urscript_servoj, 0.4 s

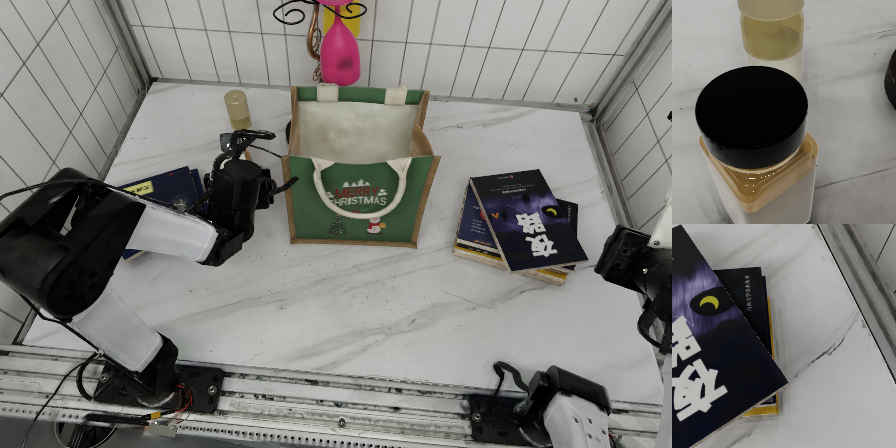R joints -20 34 54 -60 0 -1, 185 -374 238, 70 -26 -66, -33 -94 2, 60. L joints -23 92 29 36 -34 -15, 388 236 88, 90 22 -38, 23 -97 -2, 72. Camera -137 5 742, 54 5 -84, 9 -100 1
servoj([-0.3574, 0.6001, 0.9388, -1.0506, 0.0074, -0.0216]) # right
rq_move(90) # right
servoj([-0.4100, 1.6036, 0.4992, 0.6326, -0.6017, -0.2589]) # left
rq_move(56) # left

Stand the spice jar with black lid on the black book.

servoj([-0.3679, 0.5938, 0.9340, -1.0300, -0.0121, -0.0151]) # right
rq_move(89) # right
servoj([-0.4106, 1.6024, 0.4903, 0.6627, -0.6311, -0.2618]) # left
rq_move(54) # left
